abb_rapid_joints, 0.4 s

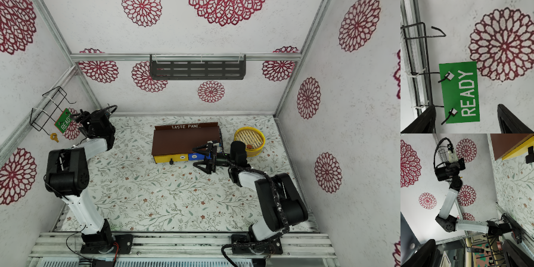R joints 15 90 35 48 -66 101, 291 -59 219, 13 99 -4, -26 0 -97, 78. L joints 6 111 70 38 -67 92, 461 505 257, 31 95 -2, -8 0 -100, 74. Camera -139 -87 894, 64 1 -77, 0 -100 -1
T_ROB_R: MoveAbsJ [15.4,89.5,35.1,48.3,-66.3,101.2], vmax, fine, tool0;
T_ROB_R: g_MoveTo 77.8;
T_ROB_L: MoveAbsJ [5.8,111.0,69.9,38.4,-67.0,92.4], vmax, fine, tool0;
T_ROB_L: g_MoveTo 74.2;

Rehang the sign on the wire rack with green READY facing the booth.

T_ROB_R: g_MoveTo 79.0;
T_ROB_L: MoveAbsJ [5.5,108.6,68.2,39.1,-68.3,91.8], vmax, fine, tool0;
T_ROB_L: g_MoveTo 74.7;
